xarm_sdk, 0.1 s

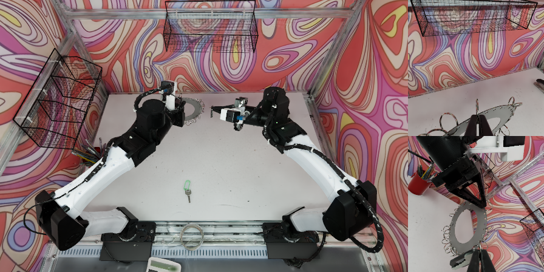R 302 -28 375, 32 94 -10, 67 -15 73, 2. L 350 101 366, 93 -31 -21, -32 -95 0, 2. Camera -184 -1 937, 56 2 -83, 1 -100 -2
right.set_servo_cartesian([302.2, -27.5, 374.9, 97.6, -42.9, 156.1])
right.set_gripper_position(15)
left.set_servo_cartesian([349.6, 101.1, 365.8, -180.0, -78.1, -18.7])
left.set_gripper_position(18)

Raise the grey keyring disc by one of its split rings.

right.set_servo_cartesian([303.2, -27.3, 372.0, 98.0, -43.2, 155.9])
right.set_gripper_position(0)
left.set_servo_cartesian([349.9, 100.8, 362.6, -179.6, -77.7, -19.0])
left.set_gripper_position(0)
